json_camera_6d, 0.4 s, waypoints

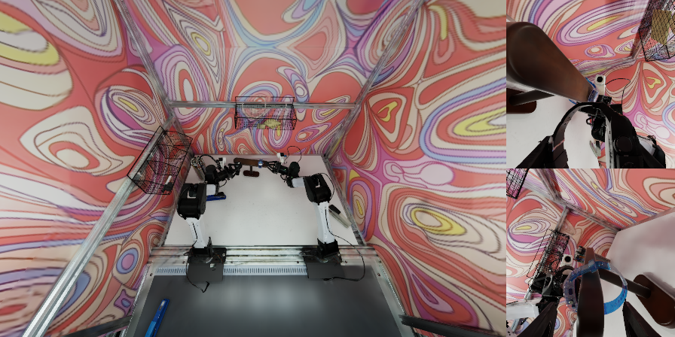R 97 -28 984, -93 -33 15, 7 24 97, 61. L -99 -4 927, 82 -41 40, 20 -44 -87, 64. Camera 896, 0 -62 -78
{"right": {"position": [0.097, -0.028, 0.984], "rotation": [0.358, -0.913, 0.197, 0.068, 0.236, 0.969], "gripper": 0.061}, "left": {"position": [-0.099, -0.004, 0.927], "rotation": [-0.536, -0.797, 0.277, 0.202, -0.440, -0.875], "gripper": 0.064}}

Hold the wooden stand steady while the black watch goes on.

{"right": {"position": [0.098, -0.027, 0.984], "rotation": [0.358, -0.912, 0.200, 0.067, 0.239, 0.969], "gripper": 0.060}, "left": {"position": [-0.149, -0.034, 0.921], "rotation": [-0.528, -0.798, 0.291, 0.127, -0.413, -0.902], "gripper": 0.063}}
